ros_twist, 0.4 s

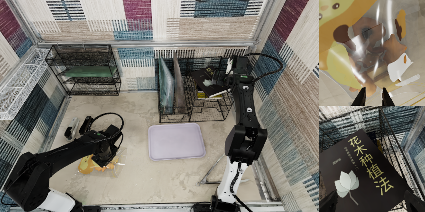R 551 -394 287, 77 -3 -64, -17 -97 -16, 91. L 232 200 65, 12 13 -98, 80 -60 2, 21. Camera -123 -68 909, 63 0 -77, -2 -100 -2

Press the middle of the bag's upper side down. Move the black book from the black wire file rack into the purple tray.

right_twist: {linear: {x: 0.123, y: -0.017, z: -0.037}, angular: {x: 0.09, y: -0.02, z: -0.08}}
right_gripper: {position: 0.090}
left_twist: {linear: {x: 0.004, y: -0.047, z: 0.073}, angular: {x: -0.01, y: -0.02, z: 0.01}}
left_gripper: {position: 0.021}
